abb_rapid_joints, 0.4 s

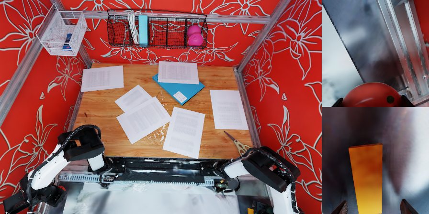R joints -145 90 47 -44 -1 -42, -201 -451 20, -2 -4 -100, -97 23 1, 60. L joints 127 74 46 -50 -1 -32, -150 499 77, -15 15 -98, 37 93 9, 64. Camera -121 23 939, 47 0 -88, 3 -100 2
T_ROB_R: MoveAbsJ [-144.7,89.8,46.5,-43.8,-1.4,-42.0], vmax, fine, tool0;
T_ROB_R: g_MoveTo 60.0;
T_ROB_L: MoveAbsJ [127.0,74.4,46.1,-49.5,-1.4,-31.6], vmax, fine, tool0;
T_ROB_L: g_MoveTo 64.4;

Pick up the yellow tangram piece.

T_ROB_R: MoveAbsJ [-144.7,90.2,44.3,-41.4,-2.1,-43.6], vmax, fine, tool0;
T_ROB_R: g_MoveTo 59.8;
T_ROB_L: MoveAbsJ [118.3,63.0,48.6,-58.8,1.0,-31.2], vmax, fine, tool0;
T_ROB_L: g_MoveTo 52.5;
